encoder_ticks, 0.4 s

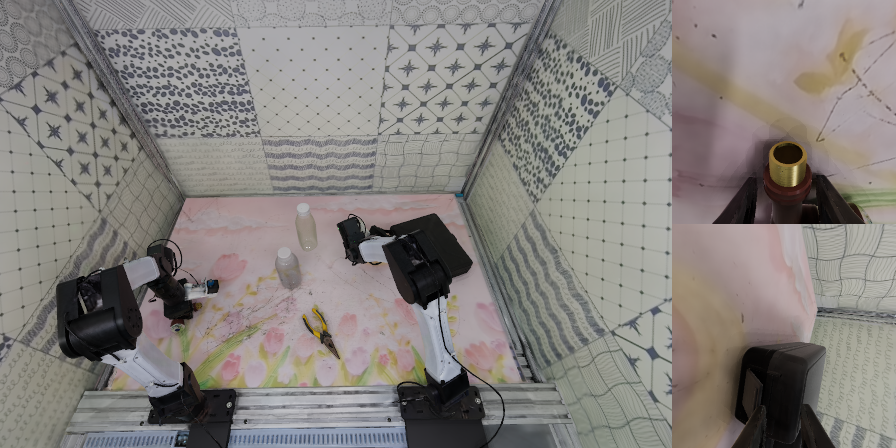R joints 26 126 77 -7 61 -36, 483 -232 60, 61 -67 -41, 27 -31 91, 23. L joints 19 98 52 -43 -1 89, 256 398 15, 0 0 -100, -93 -36 0, 41. Camera -129 -58 879, 63 0 -77, -1 -100 -1
2339,3486,2924,1968,2747,1640,23,2265,3164,2638,1563,2040,3061,41

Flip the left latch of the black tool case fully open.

2345,3527,2914,1991,2734,1645,22,2265,3164,2638,1563,2040,3061,40
